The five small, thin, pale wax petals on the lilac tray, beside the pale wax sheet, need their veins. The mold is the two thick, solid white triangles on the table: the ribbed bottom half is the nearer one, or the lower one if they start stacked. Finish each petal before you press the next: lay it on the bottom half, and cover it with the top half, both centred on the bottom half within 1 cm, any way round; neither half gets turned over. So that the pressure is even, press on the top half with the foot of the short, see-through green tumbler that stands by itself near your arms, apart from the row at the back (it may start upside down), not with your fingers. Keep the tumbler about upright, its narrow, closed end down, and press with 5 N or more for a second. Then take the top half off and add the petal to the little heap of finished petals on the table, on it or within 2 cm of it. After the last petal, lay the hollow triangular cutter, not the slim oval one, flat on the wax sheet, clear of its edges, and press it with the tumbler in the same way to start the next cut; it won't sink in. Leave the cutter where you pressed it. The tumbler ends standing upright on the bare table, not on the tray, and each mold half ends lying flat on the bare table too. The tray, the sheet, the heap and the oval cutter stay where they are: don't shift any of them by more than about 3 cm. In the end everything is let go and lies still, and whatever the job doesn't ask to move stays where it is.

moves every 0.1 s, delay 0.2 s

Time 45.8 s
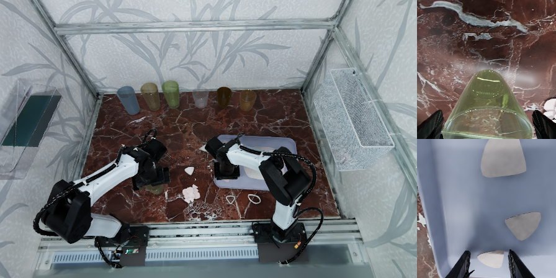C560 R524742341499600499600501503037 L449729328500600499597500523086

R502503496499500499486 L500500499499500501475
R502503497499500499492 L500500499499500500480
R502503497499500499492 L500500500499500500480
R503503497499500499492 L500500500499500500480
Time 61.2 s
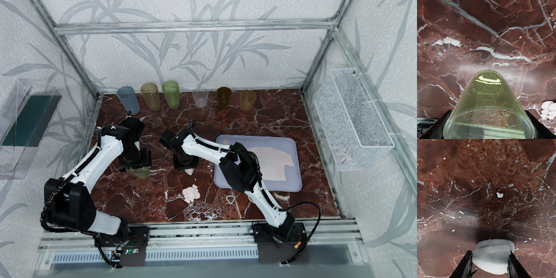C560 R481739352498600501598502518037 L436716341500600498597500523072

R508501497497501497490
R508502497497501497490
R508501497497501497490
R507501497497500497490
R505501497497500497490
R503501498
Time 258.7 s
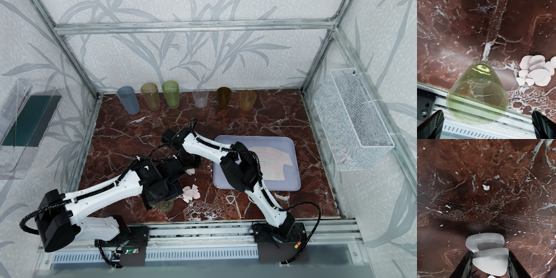C560 R487738348504600495598497517037 L464718311503600501590497544094

R525490493505499506490 L450495523498501503500
R510509502505499506490 L443499530498502502500
R503521505503499504490 L442503530498506502500
R496516509504498505490 L444506529498509502500
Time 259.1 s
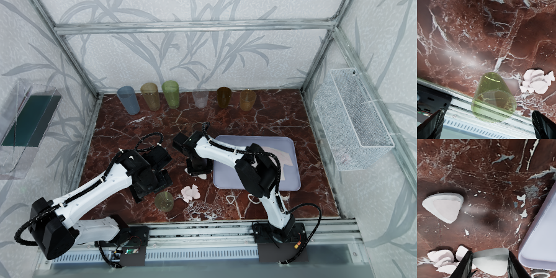C560 R499736341505600495599496516037 L450713319502600501586498551094

R493511510504498505490 L446506530498511502500
R496511508503499503490 L447506532498511501500
R499510506 L449504536499511501500
R500508505 L449502540501511500500
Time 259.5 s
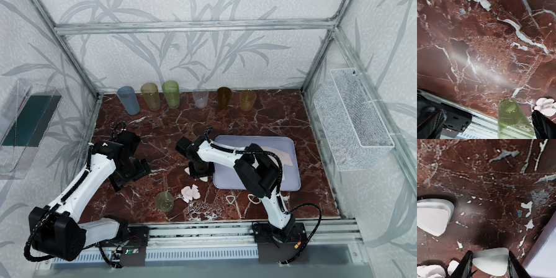C560 R498740342501600497599499517037 L427714330500600497585501552094

R501505504 L448502542502511500500
R501503504 L458502536503510500500
R502502504 L469503529503509501500
R502502503 L485503518502508501500
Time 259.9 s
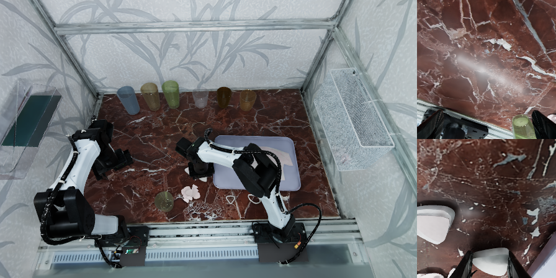C560 R498741343500600498599500517037 L410714340501600497587501550094

R502502503 L493503512502506501500
R502501502 L497503509502503501500
L498503507
L498503508
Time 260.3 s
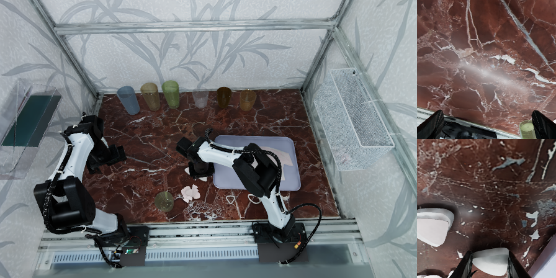C560 R498742343500600498599500517037 L409714342501600497590500545094

L498503507
L498503506
L498503505
L499502503
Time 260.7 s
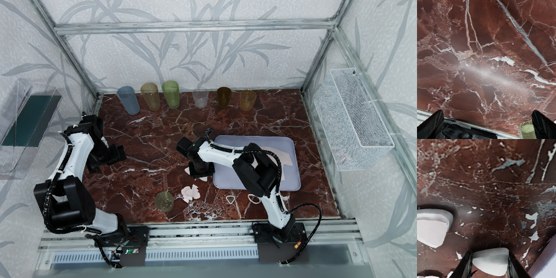C560 R498742343500600498598500518037 L408715343501600499590500544094

hold
hold
hold
hold
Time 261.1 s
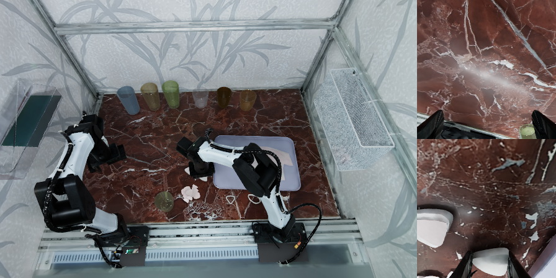C560 R498742343500600498598500518037 L408715344501600499590500544094

R500500500500500500518
R500500500500500500518
R500500500500500500513
hold
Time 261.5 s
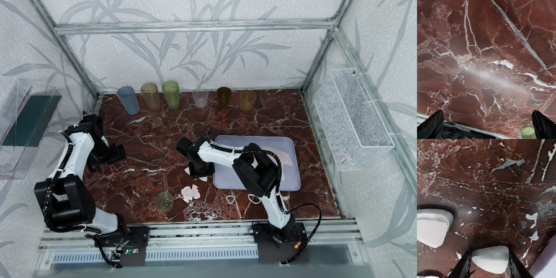C560 R498742343500600498598500518053 L408715344501600499590500544094

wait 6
R500489500
R500479500
R494473503500503500500
R487468508501507501500
R471474516501516501500
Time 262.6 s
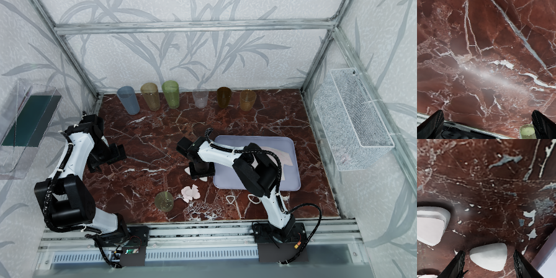C560 R498739344501600497599500517053 L408715344501600499590500544094

R461486519500525500500
R465500515498525498500
R476507507497523497500
R490507497497515497500
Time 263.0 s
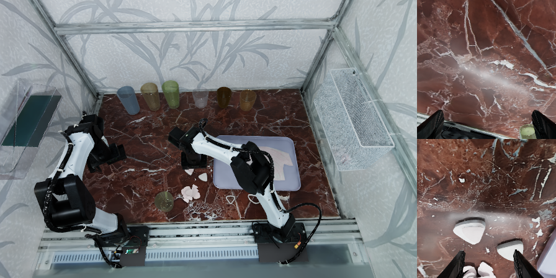C560 R486735352497600500600503500053 L408715344501600499590500544094

R496506496498510498500
R498502496499506499482
R498501496499503499482
R498500496500502500490
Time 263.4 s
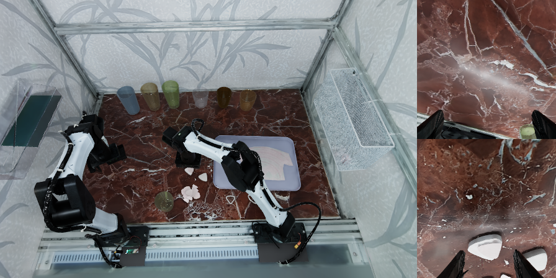C560 R485737352500600498599500489046 L408715344501600499590500544094

R498500496
R498499496
R497498497
R497501497
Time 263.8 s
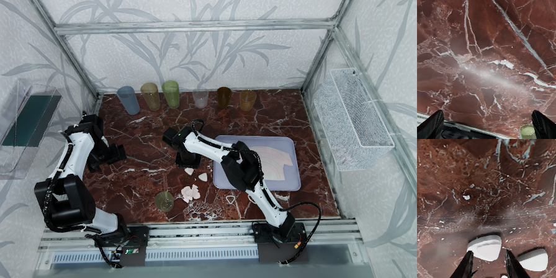C560 R485738351500600498599500488036 L408715344501600499590500544094

R498504498
R499504500
R499503500
R499501501
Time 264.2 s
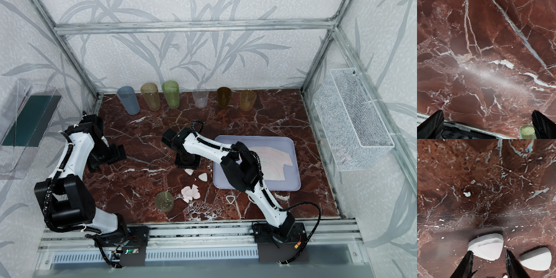C560 R485739350500600498599499487036 L408715344501600499590500544094

hold
hold
hold
R501503499
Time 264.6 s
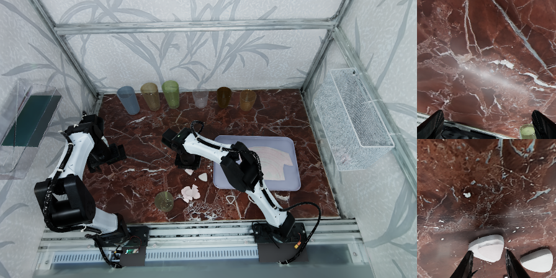C560 R484739351500600498599500487036 L408715344501600499590500544094

R501504498
R501505498
R499504500
R498504500
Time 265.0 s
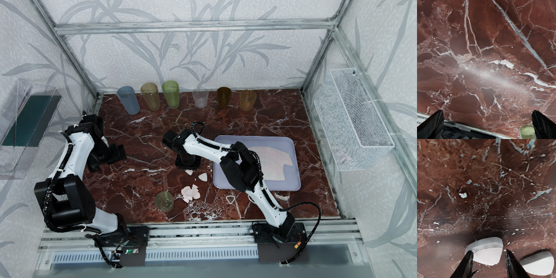C560 R485740350501600498599499487036 L408715344501600499590500544094

R499506500
R499506500
R500506499
R500506499
R500506499
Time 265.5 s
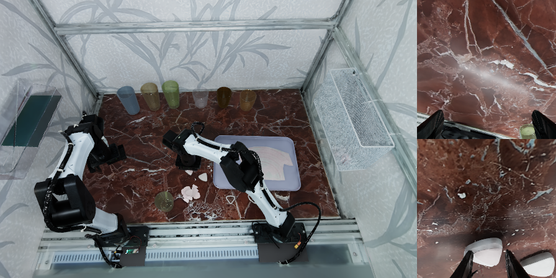C560 R485740350500600498599499487036 L408715344501600499590500544094

R500506499
R500506499
R500506499
R500506499
R500506499
R500506499
R500506499
R500506499
R500506499
R500506499499500500482
R500506499499500499482
R502506500499500499490
R502506500499500499492
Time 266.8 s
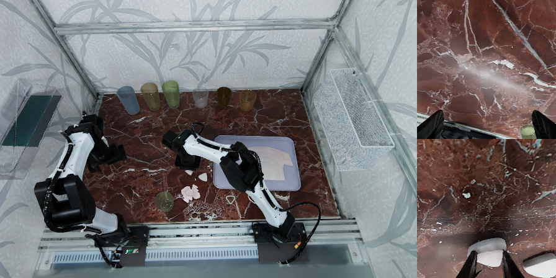C560 R484740350499600499599501487026 L408715344501600499590500544094

R502506500499500499492
R501505499499500499492
R501492499
R501479499
R502472494499497499490
R502465489500495499490
R502465476500487500490
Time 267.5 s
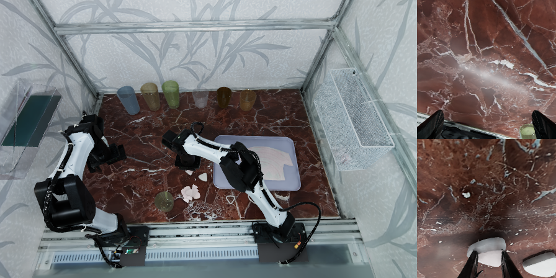C560 R484739350501600498599499487026 L408715344501600499590500544094

R499463464501480502490
R498464471502482504490
R498466469503480505490
R498472469503478506490
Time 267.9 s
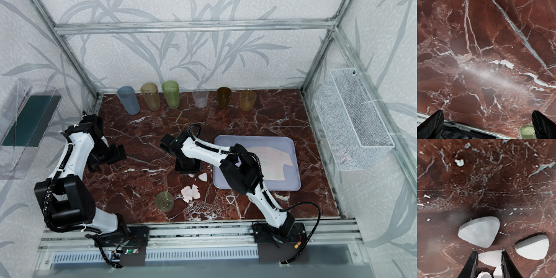C560 R485736339505600495600495503026 L408715344501600499590500544094

R500477464503476505490
R496477467503476506490
R492476473504478507490
R492480482504483507490
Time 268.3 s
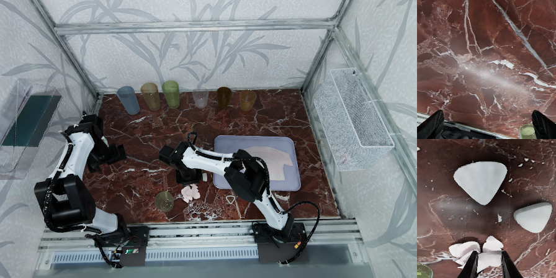C560 R487736328507600494597495523026 L408715344501600499590500544094

R494484488503487507490
R495485493503490507490
R494486497503493507490
R492485500503495507490
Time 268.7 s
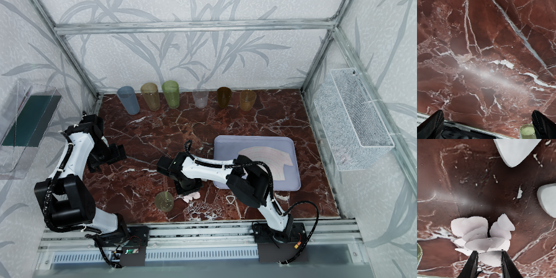C560 R488738323507600495594495534026 L408715344501600499590500544094

R491486502504496507490
R492486502503497507490
R492489502503497507490
R492491502503497506490
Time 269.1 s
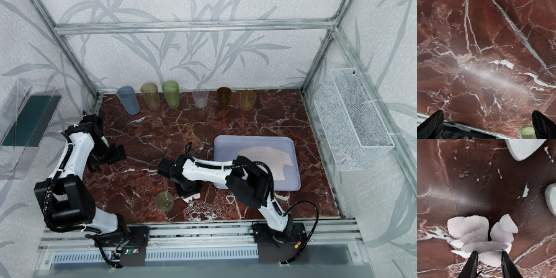C560 R488738322506600495593496536026 L408715344501600499590500544094

R492491502503497506490
R492491502503498505490
R493491501502498505490
R493491501502498504490
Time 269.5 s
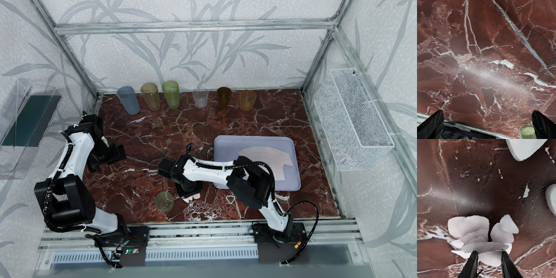C560 R488739322505600496593497536026 L408715344501600499590500544094

R493491501502498504490
R493490501502498505490
R493491502502498504490
R494491502502498504490
R496491502501499503490
R498492502
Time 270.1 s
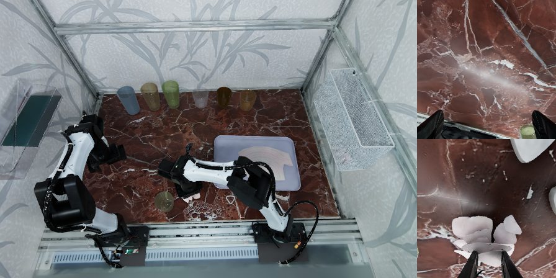C560 R486738323503600497593499538026 L408715344501600499590500544094

R500493501
R501494500
R502496500
R502497500
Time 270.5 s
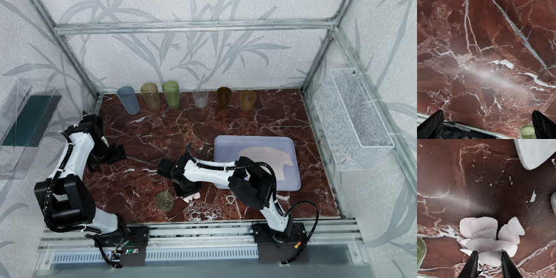C560 R485737323500600498592500538026 L408715344501600499590500544094

R502499499
hold
hold
hold
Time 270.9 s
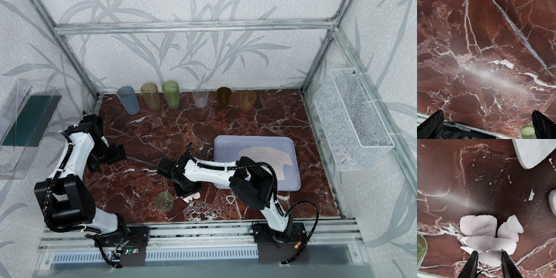C560 R486737323501600498592500538026 L408715344501600499590500544094

hold
hold
hold
R499499501500500501514
R499499501500500501511
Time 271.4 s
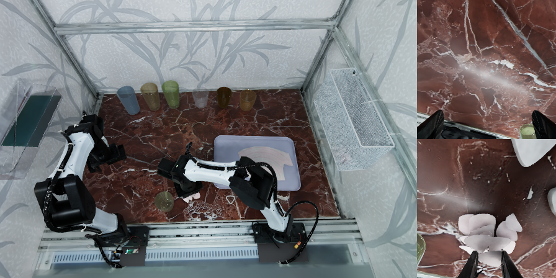C560 R486737323501600498592500538026 L408715344501600499590500544094

R499500500500500500507
hold
hold
hold
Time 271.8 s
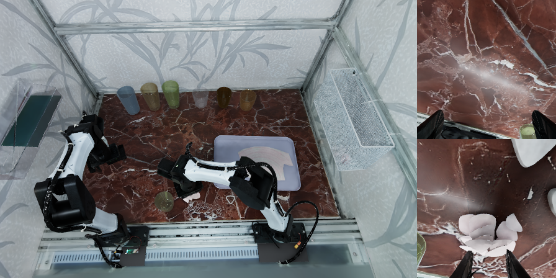C560 R486736323501600498592500538036 L408715344501600499590500544094

R500496500
R500492500
R507490499500499500516
R514490497500498500516
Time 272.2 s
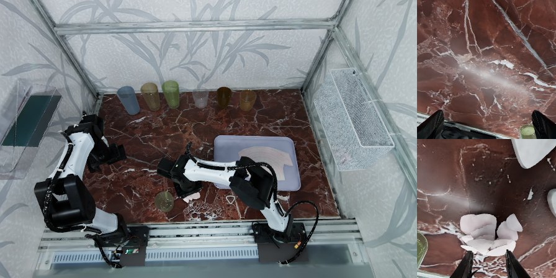C560 R485735323501600498592500538036 L408715344501600499590500544094

R529489494500496499509
R541491492499494498500
R542495494499494498500
R542501495499494498500
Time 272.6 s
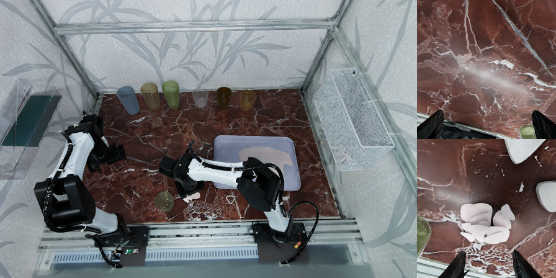C560 R493730321499600499591501542051 L408715344501600499590500544094

R543506494499493498500
R538509494499493498500
R538508494500493499500
R537507495500492500500
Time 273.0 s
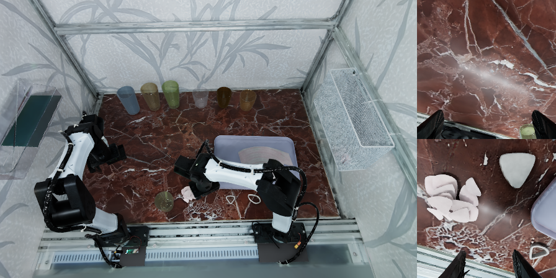C560 R505729320501600498589500546051 L408715344501600499590500544094

R535508495500493500500
R537508496500493500500
R535508496500492500500
R535509495500492499500
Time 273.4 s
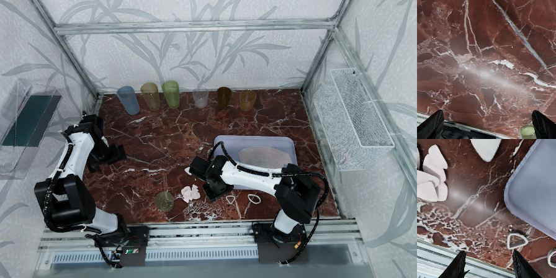C560 R518729318500600498586501551051 L408715344501600499590500544094

R523508497500494499500
R517512497499495499500
R516516497499495498500
R517517497499496498500
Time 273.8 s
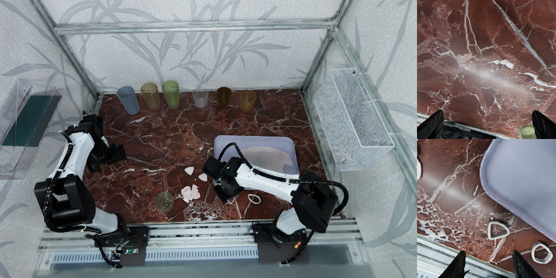C560 R524729318499600499583502555051 L408715344501600499590500544094

R512517498499497499500
R505517500
R502518500
R502518500
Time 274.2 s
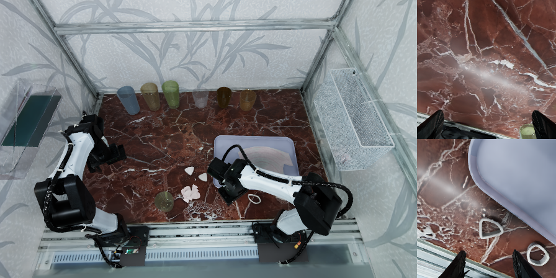C560 R528732317500600498582501558051 L408715344501600499590500544094

R503517499
R503518499
R504519499499500497500
R504518498498500497500
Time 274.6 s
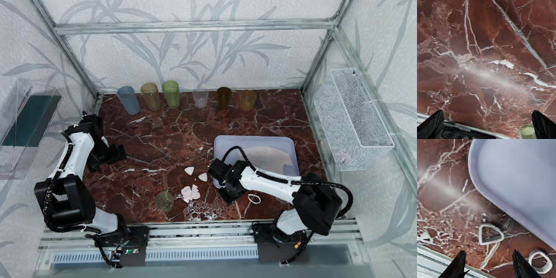C560 R527734318498600500581502558051 L408715344501600499590500544094

R505515498498500497500
R504513498498500497500
R505512497498500497500
R505512497498500497500
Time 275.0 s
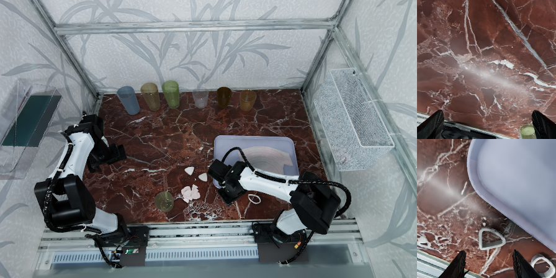C560 R527735318498600500581502558051 L408715344501600499590500544094

R505512497498500497500
R505510497498500497500
R503506498
R501502500
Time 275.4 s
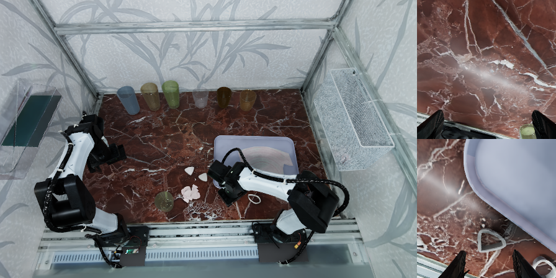C560 R528738317500600498581501558051 L408715344501600499590500544094

hold
hold
hold
hold
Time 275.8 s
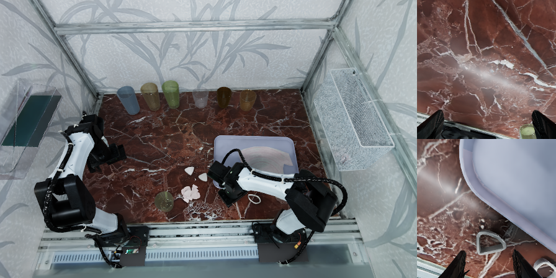C560 R528738317500600498581501558051 L408715344501600499590500544094

R503503499
R504506498
R503510499500498500500
R501512500
R498512502
R497510502
R497506503
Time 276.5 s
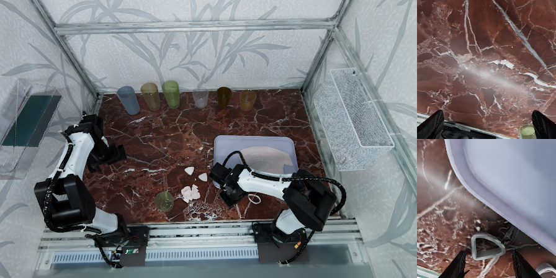C560 R530743316502600497580501559051 L408715344501600499590500544094

R498504502
R498504502
R498504501
R498504501501500501470
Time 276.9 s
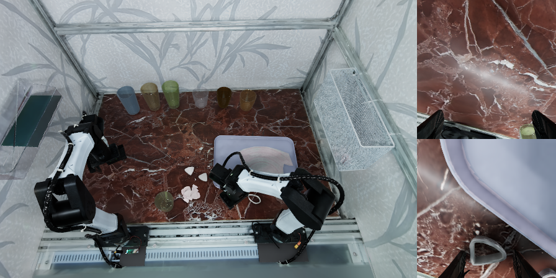C560 R530743316501600497580501560051 L408715344501600499590500544094

R498504501501500501470
R499504501501500500483
R499504500500500500489
R499504500500500500489
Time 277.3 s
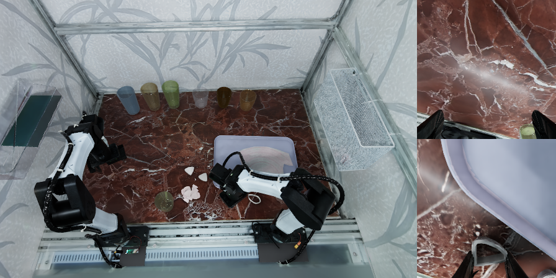C560 R530743316501600497580501560034 L408715344501600499590500544094

R499504500500500500489
R499495500
R499486500
R499478500
R498469501
R497462502
R499460501
R506463504500502500490
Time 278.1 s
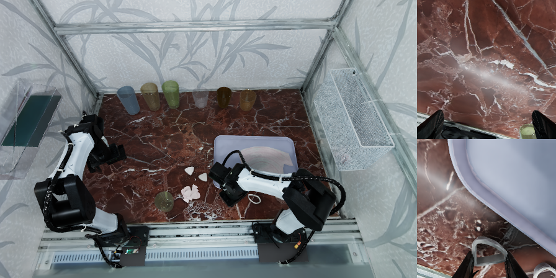C560 R529738317501600498580501560034 L408715344501600499590500544094

R513467507499504499490
R523475516499507499490
R528481523500509500490
R528486524500508500490
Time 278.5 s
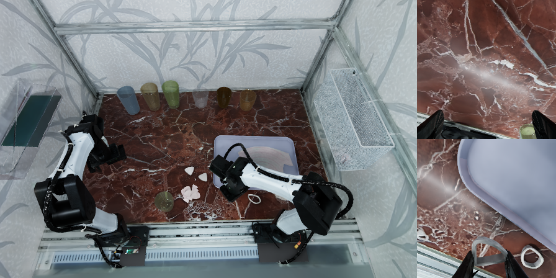C560 R531731321500600498583501556034 L408715344501600499590500544094

R527487526500508501490
R525487529501507501490
R523488528501507501490
R524490529500507500490
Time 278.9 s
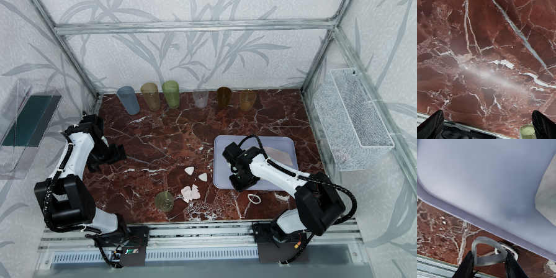C560 R542730330500600498590501543034 L408715344501600499590500544094

R525491530500507500490
R524490529500507500490
R524490530501508501490
R525490531501508501490
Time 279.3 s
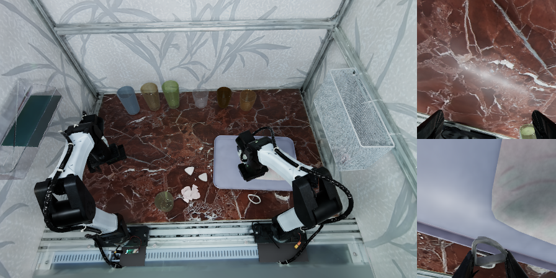C560 R551730340500600497595501532034 L408715344501600499590500544094

R524490529501508501490
R519497526501506500490
R515504521501504500490
R508503514
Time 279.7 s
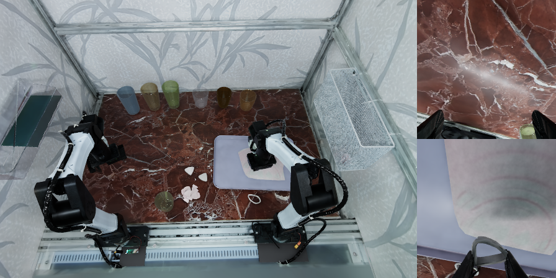C560 R559730349500600497598501521034 L408715344501600499590500544094

R503506510
R499507508
R499508505
R499510501
